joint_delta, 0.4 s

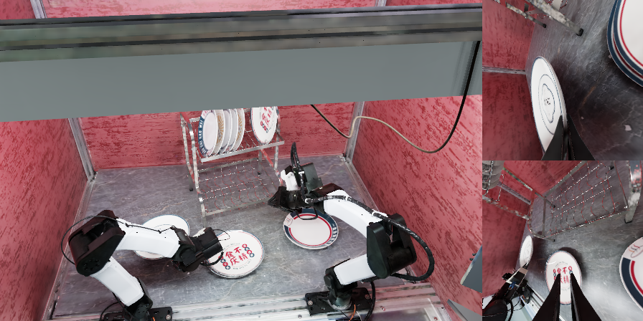R joints 21 60 44 -25 -21 33, 275 -139 190, 54 58 -61, 16 -78 -60, 15. L joints -66 73 32 -38 -53 -6, 205 182 87, 77 24 -59, -43 -49 -76, 6. Camera -629 64 1076, 79 -8 -61, -11 -99 0

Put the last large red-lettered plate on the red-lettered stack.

R521502541461588497499 L622453392654494682494
